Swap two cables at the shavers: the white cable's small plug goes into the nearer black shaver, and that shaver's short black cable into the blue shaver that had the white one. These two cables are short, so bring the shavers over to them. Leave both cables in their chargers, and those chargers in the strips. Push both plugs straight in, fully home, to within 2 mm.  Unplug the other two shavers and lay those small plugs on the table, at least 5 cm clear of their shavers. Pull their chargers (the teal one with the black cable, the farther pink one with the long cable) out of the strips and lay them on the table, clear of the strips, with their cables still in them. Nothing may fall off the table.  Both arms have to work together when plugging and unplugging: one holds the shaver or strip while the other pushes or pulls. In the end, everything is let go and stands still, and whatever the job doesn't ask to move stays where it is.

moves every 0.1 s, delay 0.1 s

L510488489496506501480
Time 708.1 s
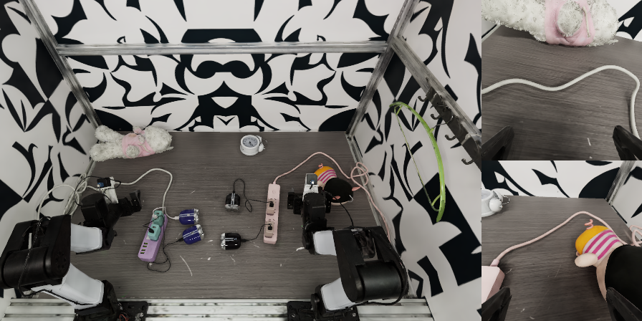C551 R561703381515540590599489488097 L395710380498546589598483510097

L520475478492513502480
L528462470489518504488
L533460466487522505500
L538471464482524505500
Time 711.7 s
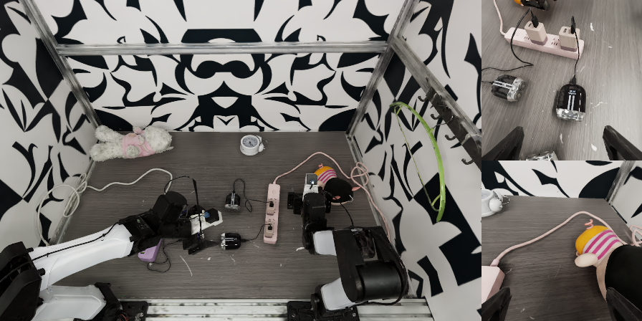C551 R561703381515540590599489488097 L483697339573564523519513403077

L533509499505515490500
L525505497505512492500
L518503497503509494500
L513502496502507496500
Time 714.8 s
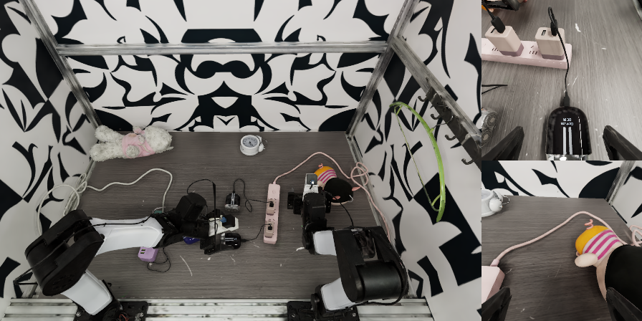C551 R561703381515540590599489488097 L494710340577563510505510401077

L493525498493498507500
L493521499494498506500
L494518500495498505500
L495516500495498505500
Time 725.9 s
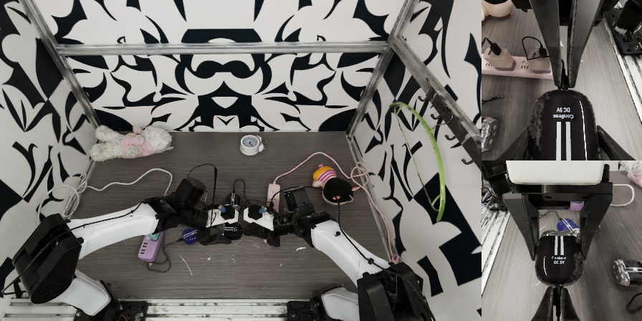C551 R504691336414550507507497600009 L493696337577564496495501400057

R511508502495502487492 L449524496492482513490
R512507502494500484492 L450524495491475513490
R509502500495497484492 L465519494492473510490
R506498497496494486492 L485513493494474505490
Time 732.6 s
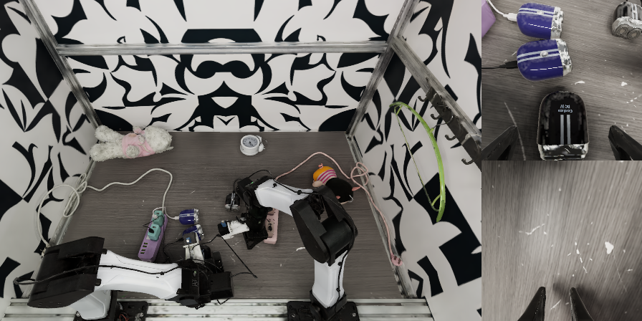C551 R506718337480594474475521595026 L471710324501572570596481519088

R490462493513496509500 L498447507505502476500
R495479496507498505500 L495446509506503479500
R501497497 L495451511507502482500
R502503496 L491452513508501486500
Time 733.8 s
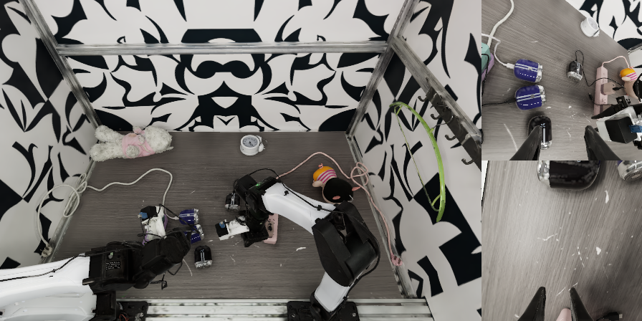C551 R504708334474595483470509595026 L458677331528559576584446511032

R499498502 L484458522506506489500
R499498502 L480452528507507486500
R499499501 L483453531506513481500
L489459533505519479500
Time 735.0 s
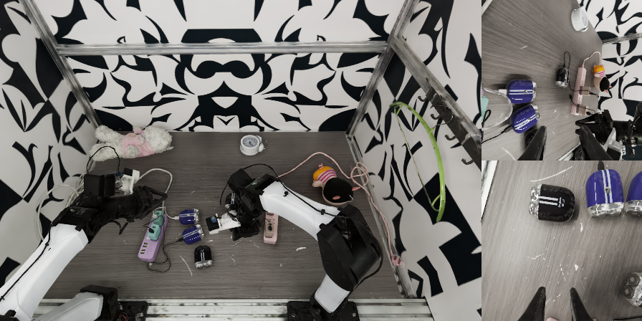C551 R492701339462592489470499595026 L442677357568555548558419509031

R459498524496506512500 L503476527513519488500
R457496526497506513540 L503485527511518489500
R455496526496507514540 L503489526511518489500
R457496525497506513524 L503491526510517491500
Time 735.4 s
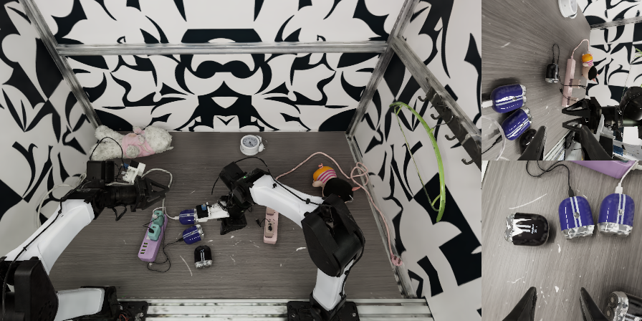C551 R481701346452587489476499597065 L443680364581547534548413505031

R456497525497506513500 L503498525508517491500
R455497527497507514500 L504503523507517492500
R457497526497506514500 L503505520506516492500
R456497527497506514500 L503510519504516493500
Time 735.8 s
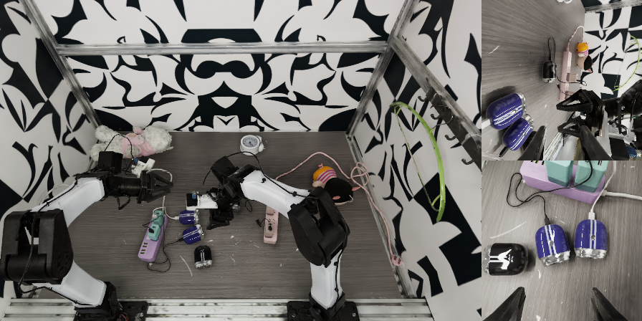C551 R470700353442581490483499599067 L444688372589541519541409503031

R457496527498506514500 L503511518504515493500
R458495526498506513500 L503510517503514493500
R468496519499504511500 L502504510504510494500
R477502514498503507500 L502500508504509495500
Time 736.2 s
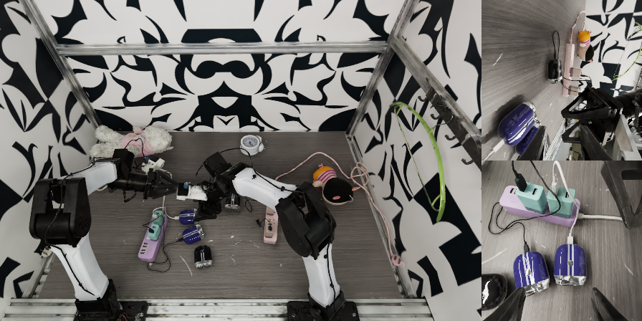C551 R460700360434574493489500599067 L445697377593536504536407502031

R483508510498502505500 L502497507504508495500
R485511510498501503500 L502498510504508495500
R487512508498500503500 L501500507503507495500
R488509508 L501498505502505496500
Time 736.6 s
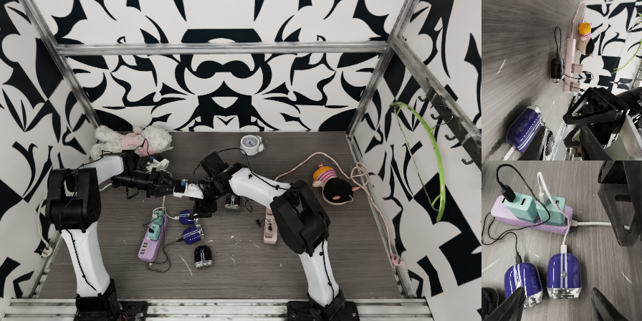C551 R457702361433573492491502600067 L445701380594533497533406501031

R489507507 L501495505502504496500
R489506507500500503500 L501494505503504497500
R489507507 L500495507503504497500
R489508507499500502500 L500496506502504497500
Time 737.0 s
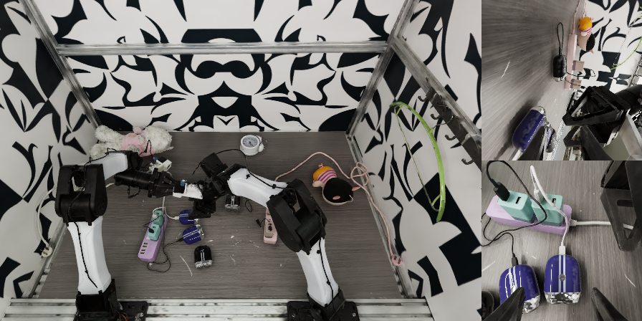C551 R456704362432573492491503600067 L446703381595531493532405500031

R490507507 L500495505502503497500
R492505506 L500492503502501497500
R493503505 L500489502503500498500
R493503504 L500488503503500498500
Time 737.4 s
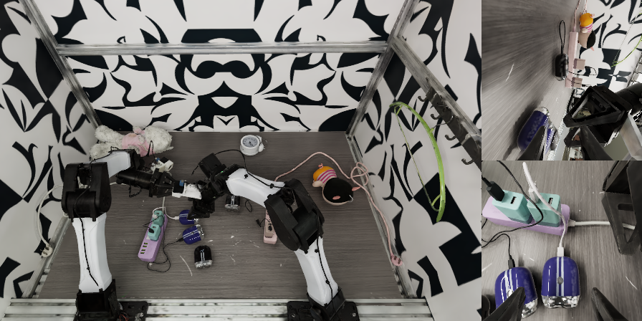C551 R456705362432573492492504600067 L446704381595530490530405501031

R493503504 L500489503503500498500
R493503504 L500489503503500498500
R494503504 L500491504503500499500
R496501502 L500493503
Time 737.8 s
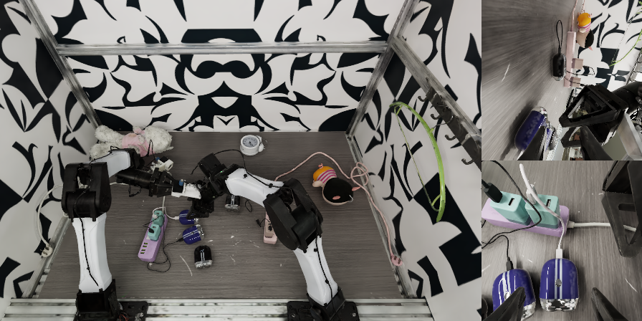C551 R455706363432572491492504600067 L446703382595529490529404500031

R498500501 L500495502
L500497501
L500497500
L499497500
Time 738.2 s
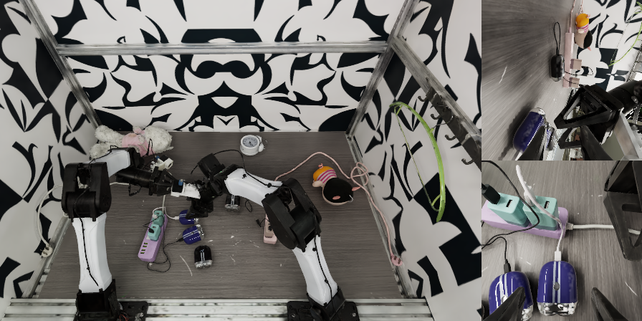C551 R454706363431572491491504600067 L446702382595529490529404499031

L500498500
L500498500
L500498500
L500498501
L500498501
L500498501
L500498501
L500498500
R499512499500501501500 L500498500
R497522497
R498525496499501501500
R500522495
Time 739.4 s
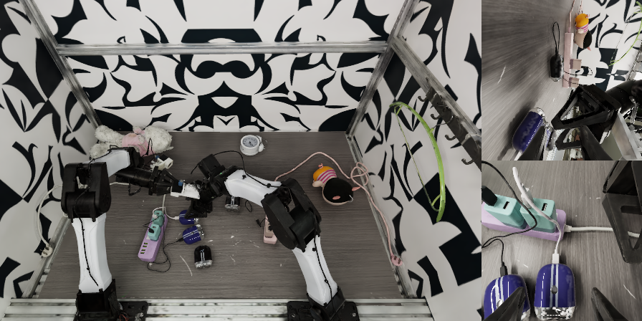C551 R453708363430571492492503600067 L446701382595529490529404498031

R501513498
R502514499498501499500
R502519498497500497500
R503523497496500496500
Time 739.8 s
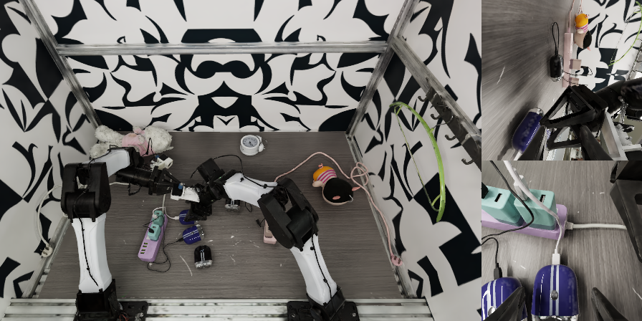C551 R452711363430571492492503600067 L446701382595529491529404498031

R504523497496500496500
R503517498497500497500
R502512499
R501511499498500498500
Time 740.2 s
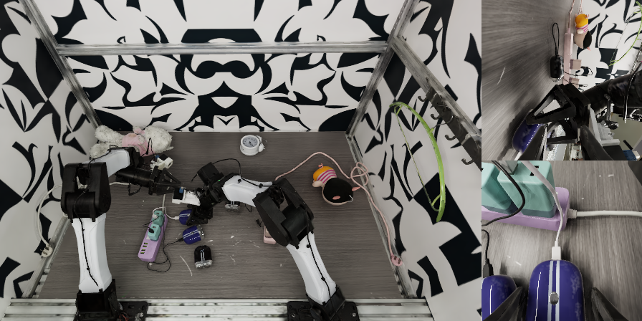C551 R453718362432573489492507599068 L446701382595529491529404498031

R501508500
R501509500
R502510499498500498500
R502512499
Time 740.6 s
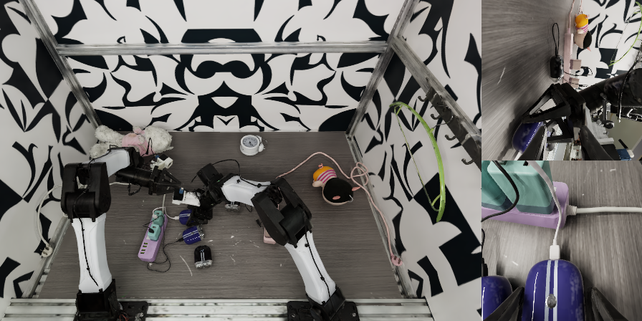C551 R453719363432573489492508599068 L446701382595529491529404498031

R502510498
R502508498
R502504499
R502504499
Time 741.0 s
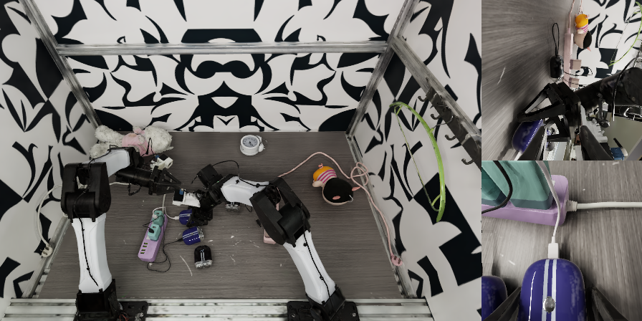C551 R453721363433573488492509599068 L446702382595529491529404498031

R502504499
R502504499
R502504499
R502503499
R502503499
R502503499
R502503499
R502503499
R502503499
R502503499
R501503499
R502503499499500499460 L500502500500501500500
R501503499499500499460 L500505500501503501500
R501502499499500499460 L501507500501504502500
R502502500499501499460 L501509501501505502500
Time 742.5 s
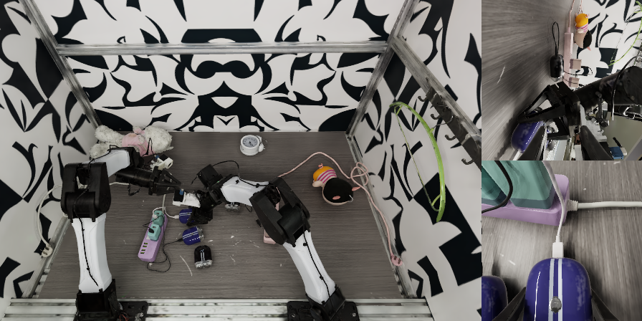C551 R453721362433573488492509599057 L446701382595530490529404497031

R501502500499501499460 L502513500500506502500
L503518499498506503500
L504521497497507503500
L503521496497507503500
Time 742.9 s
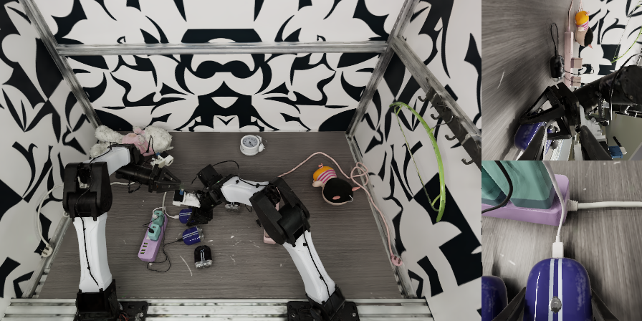C551 R453721362433573488492509599057 L446701383594532487531405493031

R507489503502499503490 L502518497497506502500
R514477505504497506490 L501515496497504502500
R525475510506492510490 L501514496496503501500
R536473516507488513490 L502513497496502501500
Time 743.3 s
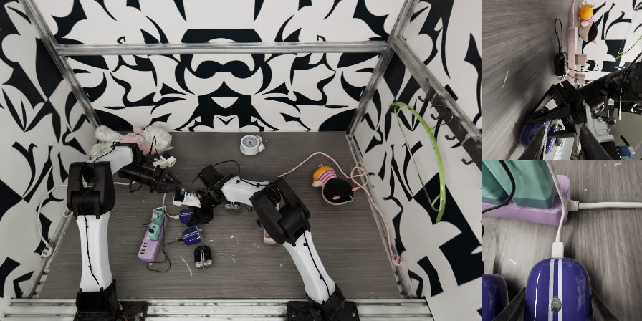C551 R455721363431571486489509599057 L446703383593533485532406492031

R529473515508489512490 L502512497496502501500
R516471520508487515490 L502513498497502501500
R502470519509484517490 L501511498497502500500
R493469518508484517490 L501507499
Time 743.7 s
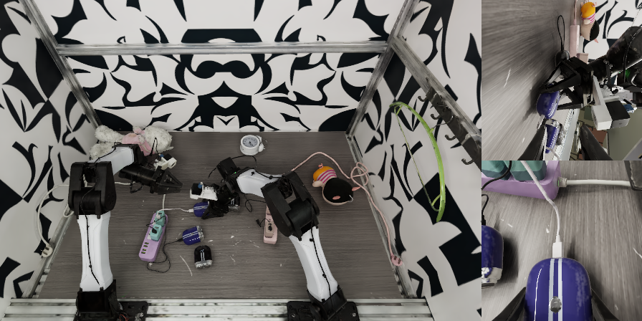C551 R465719370428567482482506598057 L447705382593533483533406493031

R489473517507485516490 L500503499
R491476513505488513490
R491477511504490512490 L500498500
R492477508504492511490
